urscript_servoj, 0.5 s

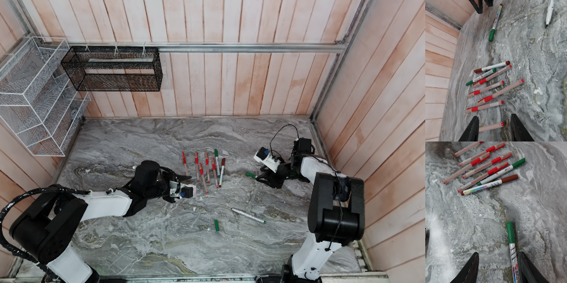R joints -11 100 60 -33 -42 -64, 368 -257 77, 34 62 -70, 87 -50 -2, 45. L joints -32 97 40 25 24 66, 329 18 89, 45 -76 -48, -72 2 -70, 36. Camera -129 -61 878, 64 -1 -77, -2 -100 0
servoj([-0.1868, 1.7521, 1.0540, -0.5711, -0.7333, -1.1134]) # right
rq_move(134) # right
servoj([-0.5541, 1.6914, 0.7045, 0.4412, 0.4204, 1.1520]) # left
rq_move(159) # left

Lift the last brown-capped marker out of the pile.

servoj([0.0927, 1.5479, 0.7895, -0.1198, -0.3479, -0.3830]) # right
rq_move(130) # right
servoj([-0.5541, 1.6915, 0.7045, 0.4378, 0.4204, 1.1520]) # left
rq_move(157) # left
